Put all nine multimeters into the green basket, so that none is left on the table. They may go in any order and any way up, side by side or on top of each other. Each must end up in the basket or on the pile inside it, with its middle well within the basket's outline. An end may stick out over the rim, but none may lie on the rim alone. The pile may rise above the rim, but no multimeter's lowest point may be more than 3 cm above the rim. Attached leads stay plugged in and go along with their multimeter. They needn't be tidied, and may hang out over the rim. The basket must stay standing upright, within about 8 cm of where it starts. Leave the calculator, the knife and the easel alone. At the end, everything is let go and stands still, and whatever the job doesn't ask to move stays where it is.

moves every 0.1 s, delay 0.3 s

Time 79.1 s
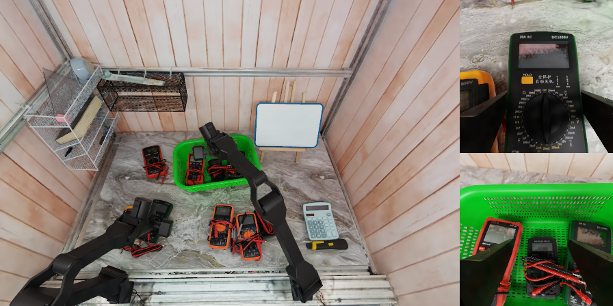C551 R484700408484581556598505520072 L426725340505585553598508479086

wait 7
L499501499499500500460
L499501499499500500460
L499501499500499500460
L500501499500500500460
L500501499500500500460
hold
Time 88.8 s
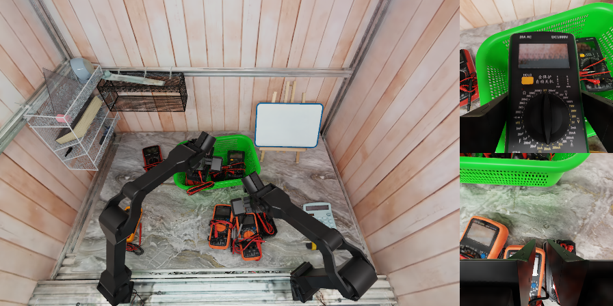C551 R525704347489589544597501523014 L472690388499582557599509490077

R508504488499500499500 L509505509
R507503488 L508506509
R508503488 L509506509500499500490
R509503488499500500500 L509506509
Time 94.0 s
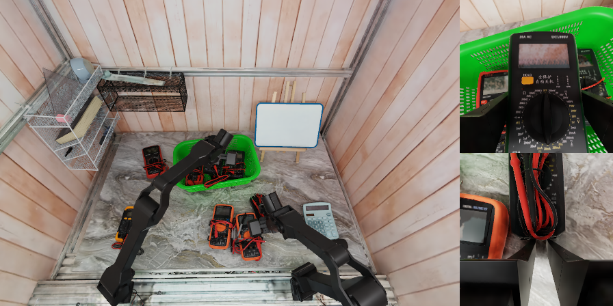C551 R541723336492592537597499524014 L485699401497581558599509493077

R497499512
R498495509
R499491506
R499489503
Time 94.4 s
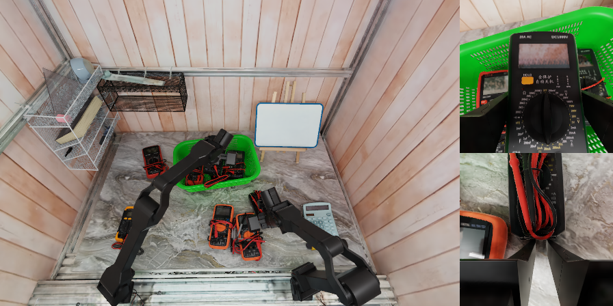C551 R540723340492592537597499524014 L485699401497581558599509493077

R499488502
R500490501
R500492500
R499492500
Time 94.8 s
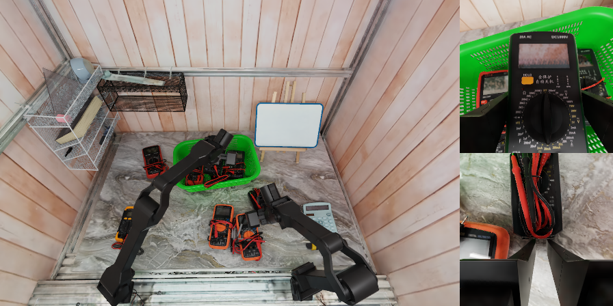C551 R540719343492592537597499524014 L485699401497581558599509493077

R499492500
R500493500
R500494500
R500495500
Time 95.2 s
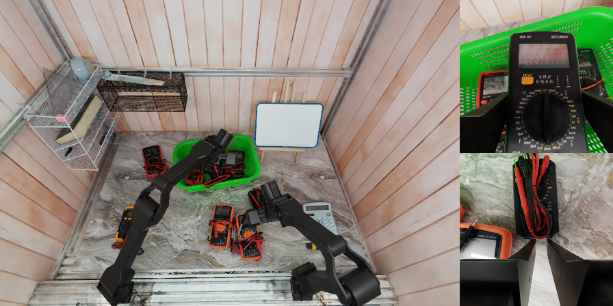C551 R540716343492592537597499524014 L485699401497581558599509493077

R500494500
R500495500
R499495500
R499495500
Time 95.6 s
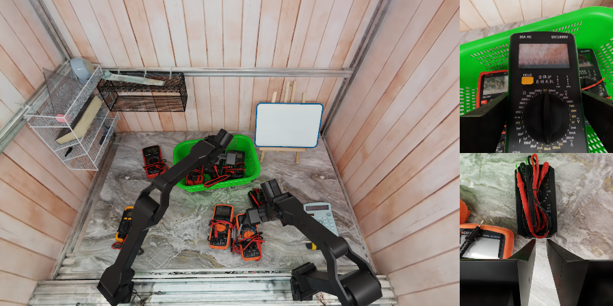C551 R540714343492592537597499524014 L485699401497581558599509493077

R500495500
R500495501
R499495501
R499495500
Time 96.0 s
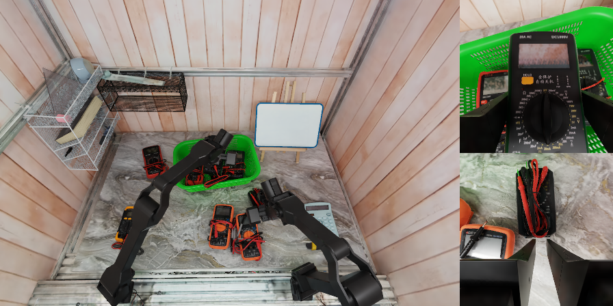C551 R540712343492592537597499524014 L485699401497581558599509493077

R500496500
R500495500
R500496500
hold
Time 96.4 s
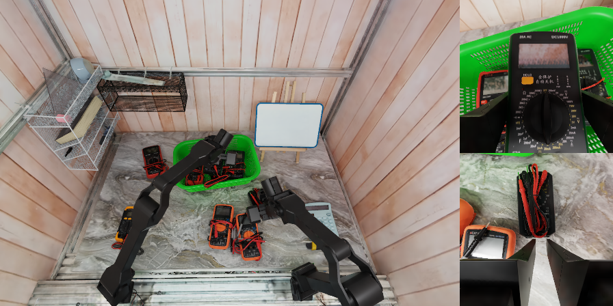C551 R540711343492592537597499524014 L485699401497581558599509493077

hold
hold
hold
hold
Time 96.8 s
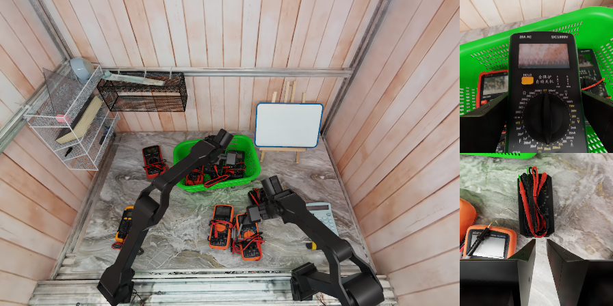C551 R540709343492592537597499524014 L485699401497581558599509493077

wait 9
R498500506501500500540
R496500511502500501540
R496499514503500501540
R496499513503500501538
R497499508502500501523
R497500507502500501508
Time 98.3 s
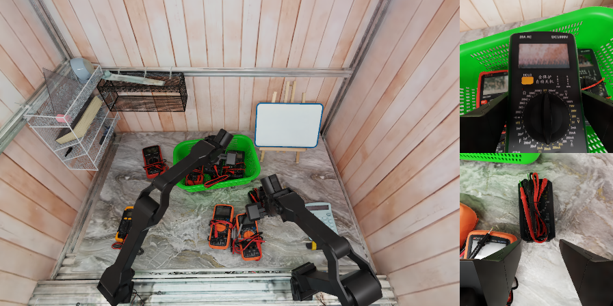C551 R539709346491591540597499524062 L485699401497581558599509493077

R497500509
R497499510502500500500
R497499508
R497500507502500501500
